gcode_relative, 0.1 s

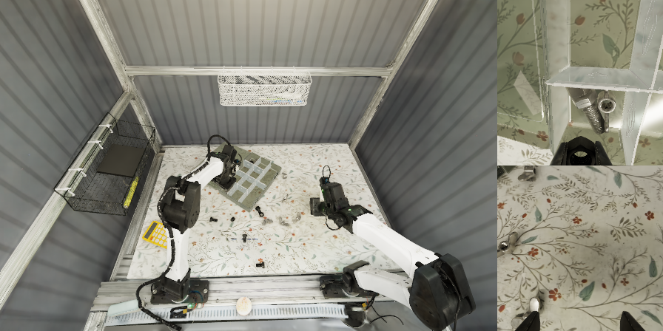R 294 -242 115, 63 0 -77, 1 -100 0, 58. L 425 165 71, 22 5 -98, -58 -80 -17, 20. Camera -118 68 880, 63 -2 -77, -3 -100 0

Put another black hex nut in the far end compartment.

T1 G91 G1 X0.0 Y0.0 Z0.0 A0.0 B0.0 C0.0 S58.5
T2 G91 G1 X0.3 Y-0.1 Z-2.0 A0.0 B0.0 C0.0 S0.0
